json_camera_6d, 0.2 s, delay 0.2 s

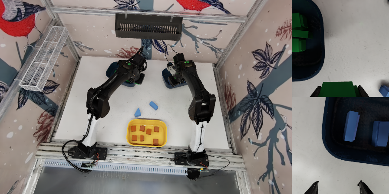R 196 -97 1022, -4 26 96, 89 -43 15, 49. L -52 -114 1019, 13 15 98, 93 32 -18, 42. Camera 978, 2 -48 -88
{"right": {"position": [0.196, -0.097, 1.022], "rotation": [-0.456, -0.864, 0.214, 0.889, -0.432, 0.151], "gripper": 0.049}, "left": {"position": [-0.052, -0.114, 1.019], "rotation": [0.345, -0.933, 0.100, 0.929, 0.325, -0.176], "gripper": 0.042}}

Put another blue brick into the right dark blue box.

{"right": {"position": [0.114, -0.028, 0.989], "rotation": [-0.555, -0.781, 0.286, 0.831, -0.511, 0.218], "gripper": 0.049}, "left": {"position": [-0.144, -0.209, 1.048], "rotation": [0.044, -0.997, -0.064, 0.982, 0.055, -0.179], "gripper": 0.000}}
